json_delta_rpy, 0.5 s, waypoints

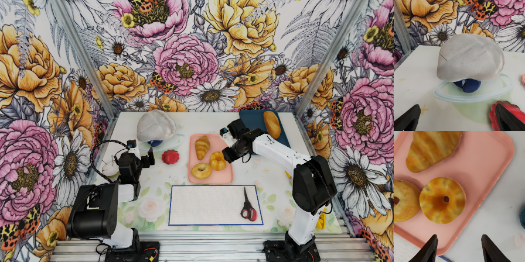R 378 -101 103, 32 20 -93, 53 -85 0, 54. L 399 319 120, 96 1 -27, 3 -100 6, 93. Camera -131 53 886, 65 0 -76, 0 -100 -1

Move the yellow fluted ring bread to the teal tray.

{"right": {"position": {"x": 30.6, "y": 21.9, "z": -36.7}, "rotation": {"roll": -4.2, "pitch": 6.8, "yaw": -0.1}}, "left": {"position": {"x": 0.0, "y": 0.0, "z": 0.1}}}
